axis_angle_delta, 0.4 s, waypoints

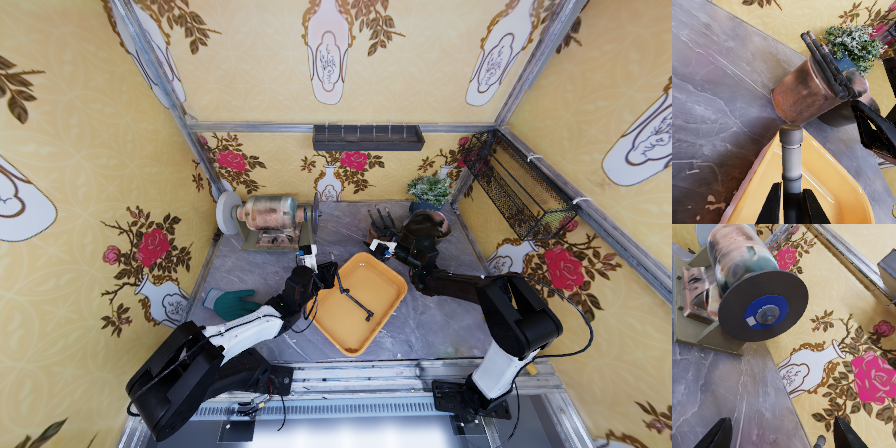R 418 -14 191, 56 83 -4, 57 -35 74, 59. L 316 110 145, 81 -49 -32, -17 -72 67, 10. Camera -45 74 796, 64 5 -77, 8 -100 0

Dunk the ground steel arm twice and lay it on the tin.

right position: 0.5 1.3 -1.7; rotation: -0.56 -0.46 0.69 11.7; gripper: 5.9
left position: 3.4 2.3 1.7; rotation: -0.52 0.06 0.85 25.5; gripper: 0.0
